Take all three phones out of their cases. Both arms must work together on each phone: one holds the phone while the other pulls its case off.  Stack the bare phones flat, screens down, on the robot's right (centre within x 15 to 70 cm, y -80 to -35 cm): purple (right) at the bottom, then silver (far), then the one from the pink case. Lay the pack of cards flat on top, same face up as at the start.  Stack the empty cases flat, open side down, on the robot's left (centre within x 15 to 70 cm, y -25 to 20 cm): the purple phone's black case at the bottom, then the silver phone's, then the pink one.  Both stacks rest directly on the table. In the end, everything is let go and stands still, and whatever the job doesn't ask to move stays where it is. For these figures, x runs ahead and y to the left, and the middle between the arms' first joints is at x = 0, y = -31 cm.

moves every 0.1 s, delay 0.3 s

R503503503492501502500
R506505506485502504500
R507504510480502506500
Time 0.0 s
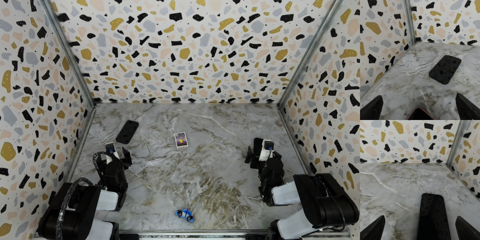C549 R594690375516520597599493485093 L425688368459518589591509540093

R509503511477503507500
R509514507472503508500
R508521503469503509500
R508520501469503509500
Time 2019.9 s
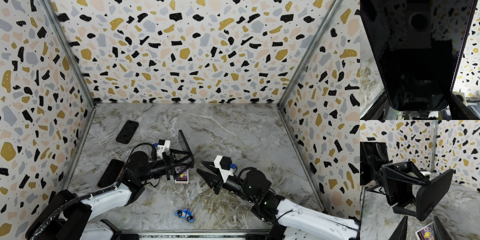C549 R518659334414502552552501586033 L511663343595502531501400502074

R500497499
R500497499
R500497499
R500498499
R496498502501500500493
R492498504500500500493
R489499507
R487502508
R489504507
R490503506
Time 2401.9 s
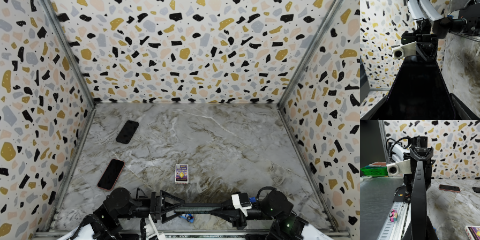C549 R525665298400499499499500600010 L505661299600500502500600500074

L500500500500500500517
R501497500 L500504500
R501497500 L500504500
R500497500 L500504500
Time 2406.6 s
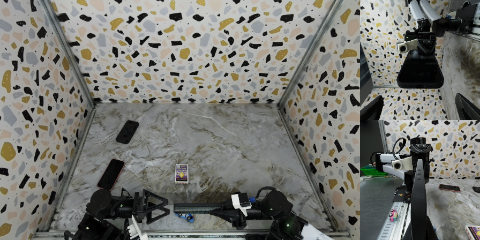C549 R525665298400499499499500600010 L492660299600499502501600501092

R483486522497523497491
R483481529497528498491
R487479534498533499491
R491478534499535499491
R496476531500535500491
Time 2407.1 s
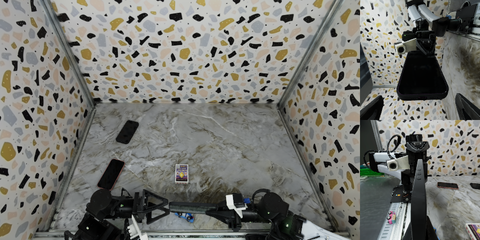C549 R521664298400503507507502600010 L492661299600499502501600501092

R500474529501536501491
R505473525502536502491
R508472520503536503491
R513471516504536504491
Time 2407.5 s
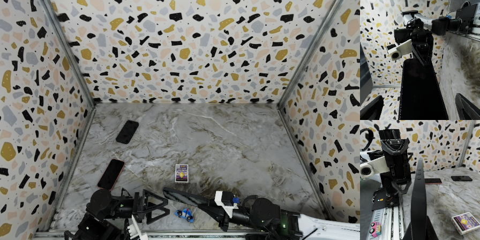C549 R516663303406510531532501595010 L492661299600499502501600501092

R518471512504537504491
R524469507505537505491
R528468503505537505491
R529474503505532505491
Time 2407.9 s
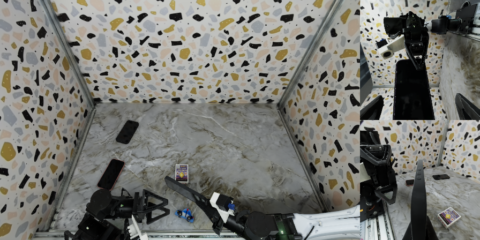C549 R514658304417511555555494583010 L492661299600499502501600501092

R528481505504527504491
R525487506503522502491
R520489504502517502491
R515490500502514501491
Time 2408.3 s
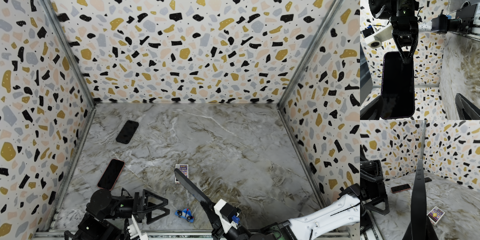C549 R518650301433504574574492567010 L492661299600499502501600501092

R514494499503512500491
R513496498504511499491
R512496498503510498491
R510496500503508498491
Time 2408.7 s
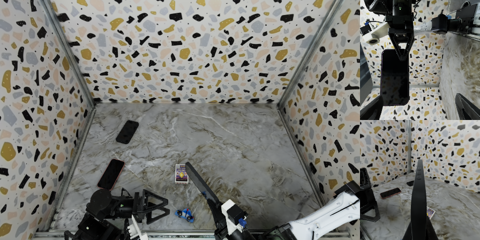C549 R522647301444501583583494556010 L492661299600499502501600501092

R507497501502506498491
R506499502502505498491
R505501501502504497491
R505501501503504497491
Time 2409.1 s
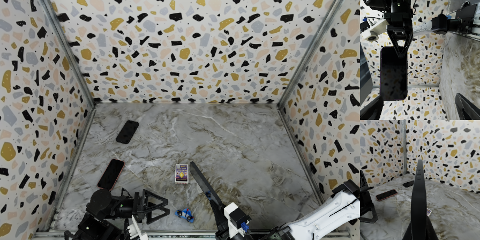C549 R524646300449499586586495551010 L492661299600499502501600501092

R505501501503504496491
R504501501503503497491
R503500501502502498491
R502500501
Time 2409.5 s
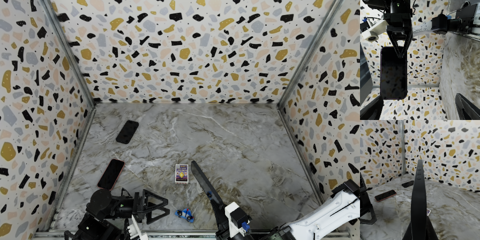C549 R525646300450499587587495550010 L492661299600499502501600501092

hold
hold
L501498501492499500500
L502496503484498499500
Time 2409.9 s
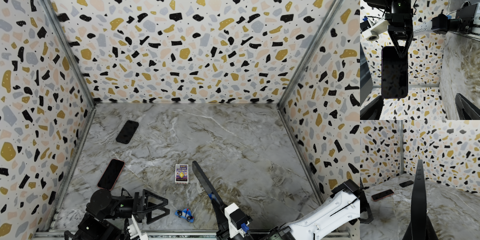C549 R525646300451499587587492548010 L492660299600499502501600501092

L503494505477498499500
L504492506473497498500
L504489506472496497500
R501501500 L503485504473496496500
R501502500 L502482505473495495500
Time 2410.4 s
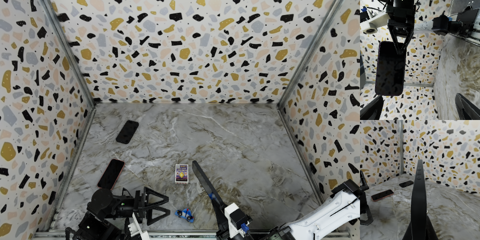C549 R525645300452499587587492548010 L493661300600500503501599487092

R501503500 L502480506473495495500
R501503501 L502478505473495494500
R501503501 L502477505474495493500
R501502501 L502476505474495493500
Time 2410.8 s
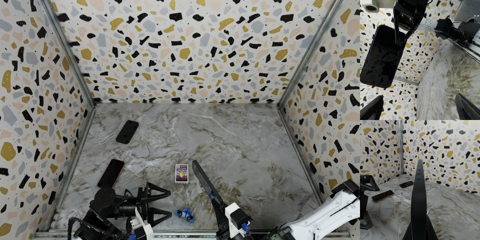C549 R525645300452499588587493548010 L494662302600501507502591459092

L502476505474495492500
L502475506474495492500
L502475505475495491500
L502474505475495491500
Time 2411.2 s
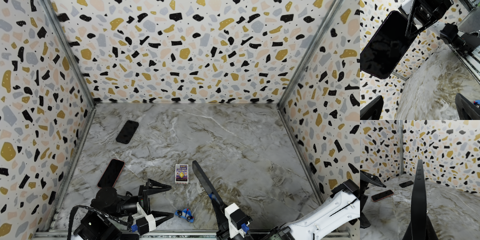C549 R525646300452499588587492548010 L495660304599501511506576435092

L501473505476495490500
L501473505476495490500
L501473505476495489500
L502472504476496489500
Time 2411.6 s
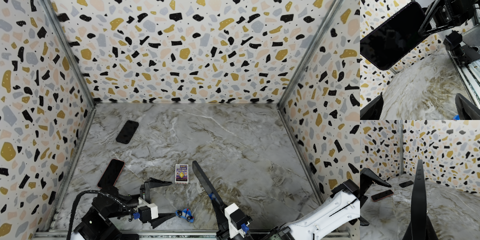C549 R525646300452499588587492548010 L496659306599501515512555417092

L501471505476496488500
L501470505476495488500
L501470504477495488500
L502469503477496487500
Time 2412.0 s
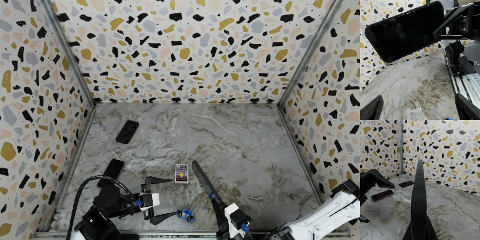C549 R525646300452499588587492548010 L497658308598502520518529406092

L501470504477495487500
L501471505477495486500
L501469504478495486500
L500468505478495485500
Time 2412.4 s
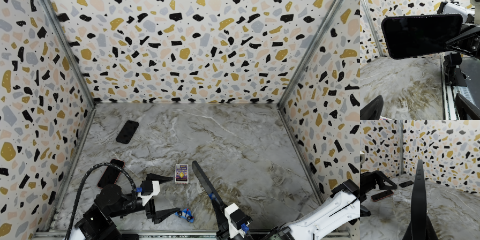C549 R525646300452499588587492548010 L498656309597502524524502403092

L500467504478496485500
L500467504478496484500
L501467503478496484500
L501466503479496483500
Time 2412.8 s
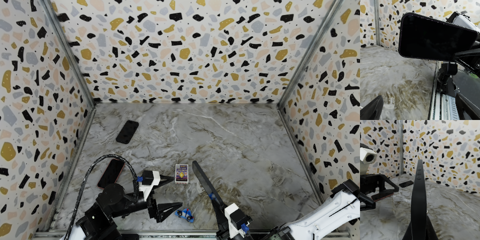C549 R525646300452499588587492548010 L499655311596503528528474408092

L501465503479496483500
L501465504479495482500
L501464503479495482500
L500465503479495482500
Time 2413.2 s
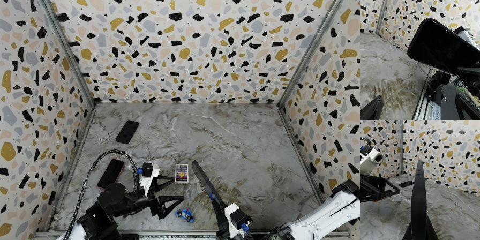C549 R525646300452499588587492548010 L500654313595503532529449419092

L499464504479495482500
L499464504479495481500
L500465503479496481500
L501465503479496480500
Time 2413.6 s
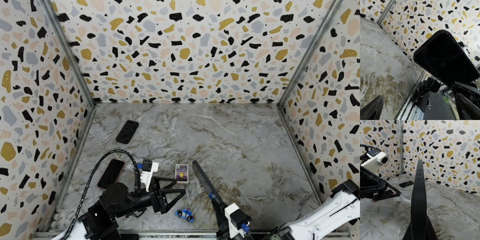C549 R525646300452499588587492548010 L501652314593503536526427437092

L500465503480496480500
L500464503480496480500
L500463502480496479500
L500462502480496479500
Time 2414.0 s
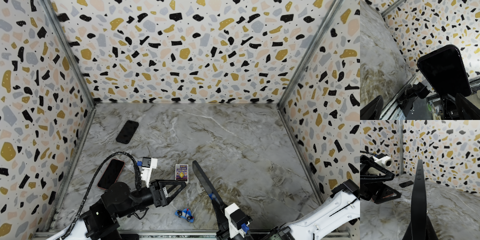C549 R525646300452499588587492548010 L502651316592503540521411459092

L500463502480496478500
L504464504484496480500
L507465506488496483500
L506465505493497486500
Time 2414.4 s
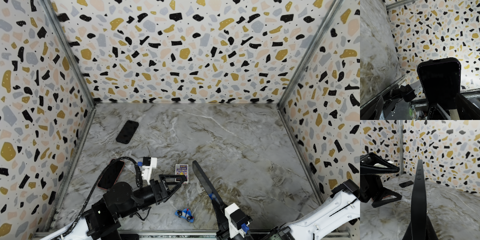C549 R525646300452499588587492548010 L503649317590503543511402483092

L505464504498498487500
L504463502502499488500
L505465501504500489500
L506465501505500490500
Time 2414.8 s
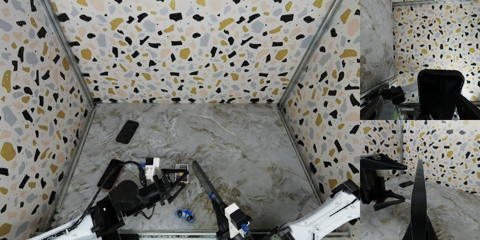C549 R525646300452499588587492548010 L506649319588504546505400499092

L506464501505500490500
L507463501506500490500
L505463499506501490500
L502465498506501491500
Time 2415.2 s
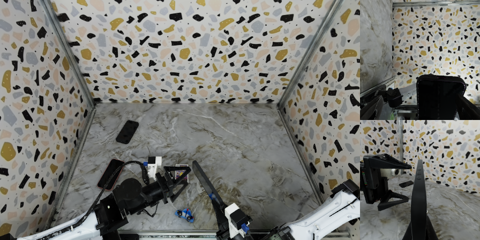C549 R525646300452499588587492548010 L508649321588504547503400502092

L499465496506501491500
L499466496506500491500
L499466496506500491500
L499466496505501491500
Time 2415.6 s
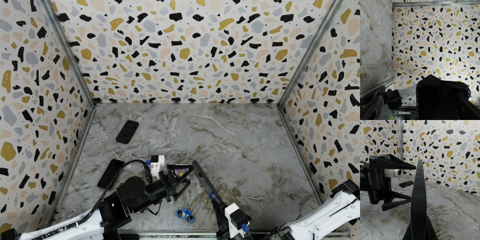C549 R525646300452499588587492548010 L510649322588504547503400502092

L498470498505500492500
L498480498503500495500
L499492499
hold
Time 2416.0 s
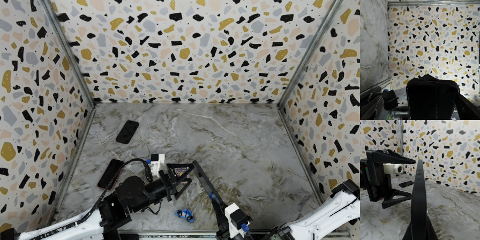C549 R525646300452499588587492548010 L510644322588499547499400499092

L500502500
L500503500
L500503500
L500502500
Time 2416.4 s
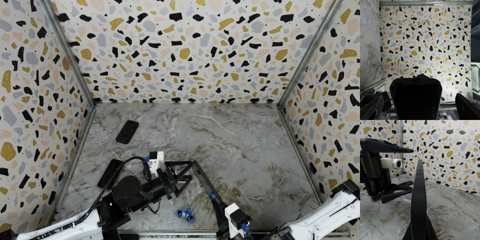C549 R525646300452499588587492548010 L510640321588495547495400497092

L500502500
L500503500
L500503500
L500502500
L500502500
L504503501
L506503503
L508503504
L509501505
L509498505
L509495504502500497500
L506492503503500496500
L504494502502500497500
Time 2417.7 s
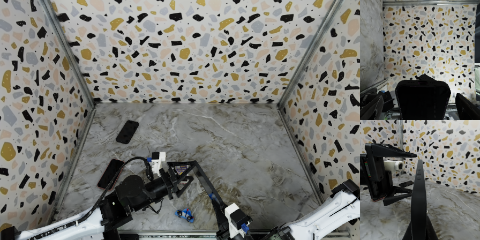C549 R525646300452499588587492548010 L512643322588498547498400499092

L501495501
L501495501
L501495501
L501496501
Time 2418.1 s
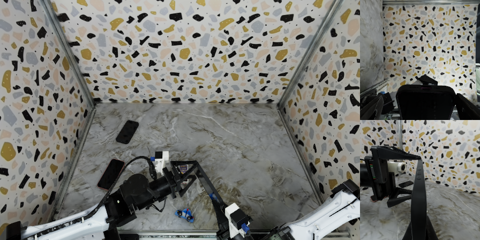C549 R526646300452498588588492548010 L514643323588497547498400499092

L501496501
L500498500
hold
hold
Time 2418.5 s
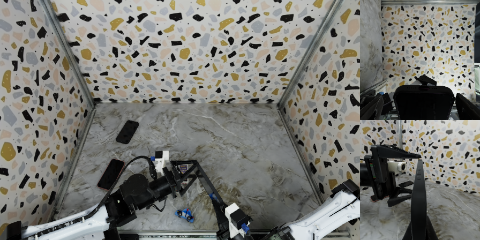C549 R526646300452498588588492548010 L514642323588496547496400498092

hold
hold
hold
L500502500500500501460
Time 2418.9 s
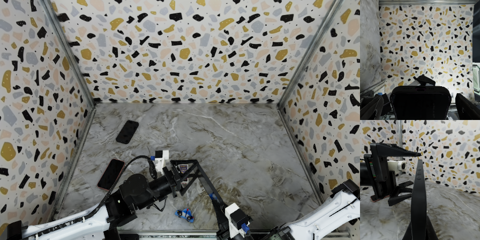C549 R526646300452498588588492548010 L514642323588494547495400497092

L500502500500500501460
L500502500500500501460
L500503500499500501460
L500503500499500501460
L500502500
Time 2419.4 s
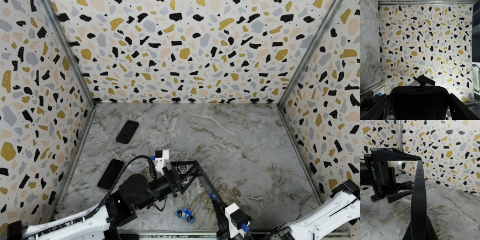C549 R526646300452498588588492548010 L514641323588494547495400497074

L500502500
L500502500
L500502500
L500502500
L500502500
L500502500
L500502500
L500502500
L500502500
L500502500
L500502500
L500502500
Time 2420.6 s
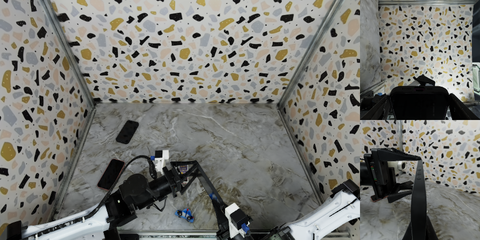C549 R526646300452498588588492548010 L514641323588494547495400497074

L505501503500502501490
L509500505500503501490
L511499506501504501490
L511497505501504500490
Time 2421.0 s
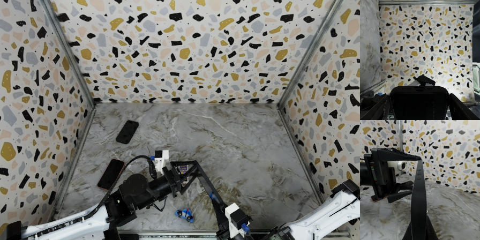C549 R526646300452498588587492548010 L514641323588494547495400497074

R497502498 L510498505501504500490
R496502497500497498491 L508499505
R494503497499496498491 L508500505500502500490
R494503496499496498491 L507500505
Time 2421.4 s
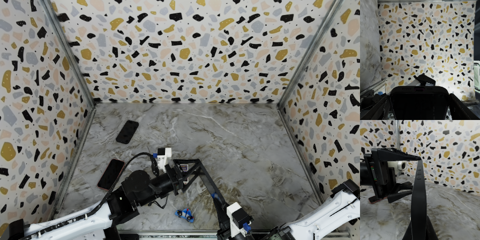C549 R527645301455498589589493545010 L516640324590495544496400497074

R493503495499495498491 L508500505500502501490
R493502495499495498491 L508500505
R492501494500495497491 L508499505
R491500493500495497491 L507499504
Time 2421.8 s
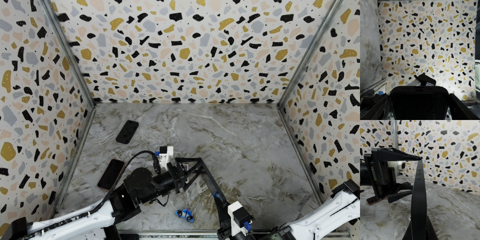C549 R528645302456497590590494544010 L517641325590496543497400497074

R490500493500495496491 L506498503
R490500493500495496491 L505498502
R490500492500495496491 L505498502
R490500492500495497491 L505498502
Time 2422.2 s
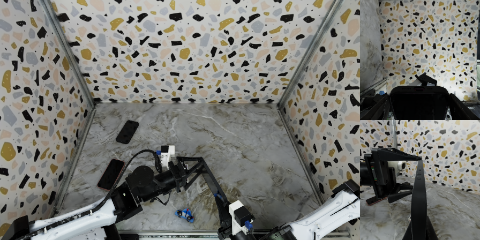C549 R528646302457497590590495543010 L518641326590497543498400498074

R491500493500495497491 L505499502
R492500493500495498491 L505499502
R492500493500495498491 L504499502
R492500493500495498491 L504500502
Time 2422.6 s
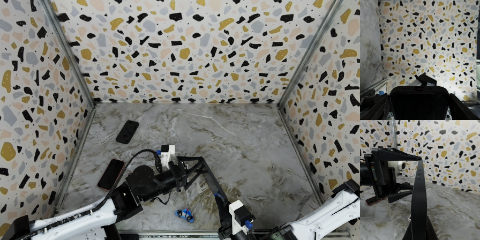C549 R528645302457497590590495543010 L518641326590497543498400497074

R492500493500495498491 L504500502
R492501493500495498491 L504500502
R492502493499495498491 L504501502
R491503493499495498491 L504502502
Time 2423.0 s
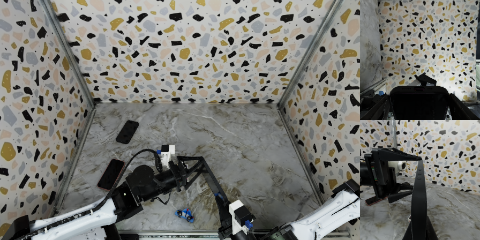C549 R528645302457497590590494543010 L518640326590497542498400497074

R492503493499495498491 L504502502
R492503493499495498491 L504502501
R492502493499495498491 L504502501
R492501493499495498491 L504501501
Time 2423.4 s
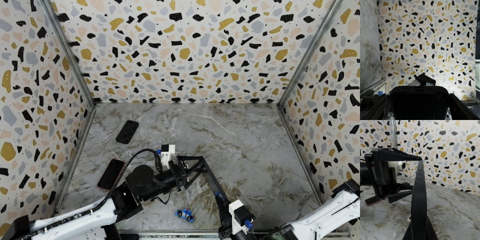C549 R528644302457497590590494543010 L518640326590496542497400497074

R491501493499495498491 L503501502
R491501493499495498491 L503501502
R491501493499495498491 L503501501
R491501493499495498491 L503501501
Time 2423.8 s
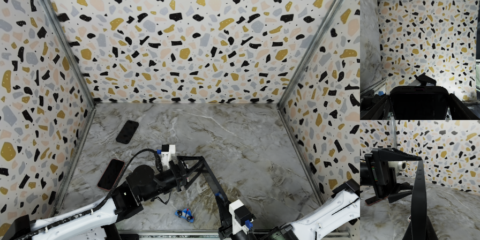C549 R529645303457497590590494543010 L518640326590497542497400497074

R491501493499495498491 L503501501
R491501493499495498491 L504501502500501501490
R491501493499495498491 L506501503
R491501493499495498491 L506502504499502501490
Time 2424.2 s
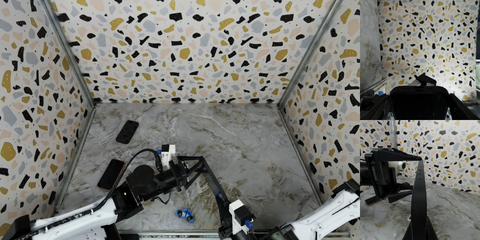C549 R529645303457497590590494543010 L518640326590497542497400497074

R491501492499495498491 L507502504
R491501492499495498491 L507502504499502502490
R491501491500494498491 L508503504
R490501491500494498491 L508503504
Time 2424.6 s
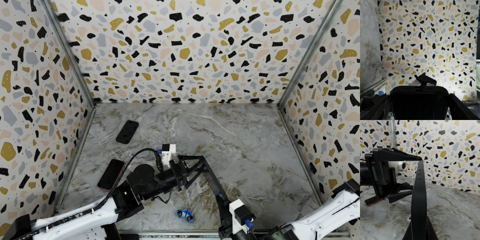C549 R529645303457497590590494543010 L519640327591497542498400497074

R490502490500494497491 L508504504499502502490
R489503490500494497491 L508505505499502502490
R489504489500494497491 L509506505498502502490
R489505489500493497491 L508507504498501502490
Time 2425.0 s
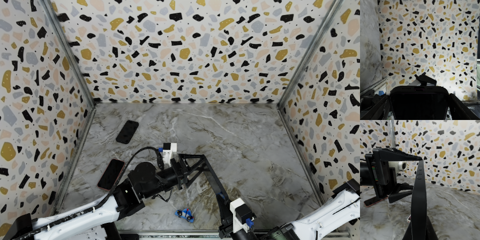C549 R529644303458497591591495542010 L520640327591498541498400498074

R489505488500493497491 L507507504
R489506488500493497491 L507508503
R489506488500493497491 L507508503
R489507488500493497491 L507509503498500503490
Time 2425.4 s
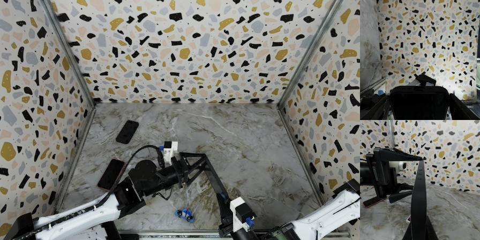C549 R529643304459497591591495541010 L520639328592498540498400498074

R489507488500493497491 L507509503498501503490
R489507488500493497491 L507510503498501503490
R489508488500493497491 L507510503499501503490
R489508488500493497491 L506510504
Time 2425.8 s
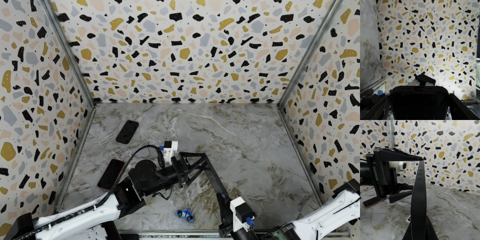C549 R529643304459497591591495541010 L520639328592497540498400498074

R489508488500493497491 L506510504
R489508488500493497491 L506510504
R489508488500493497491 L507510503
R489508488500493497491 L507510503
R489508488500493497491 L507510504498500503490
R489508488500493497491 L509511505498501503490
R489508488500493497491 L510511506498501503490
R489508488500493497491 L511512507498501504490
R488508487500493497491 L511512506498501504490
R488508487500492497491 L511513506498501504490
R487509486500492497491 L512513506498502504490
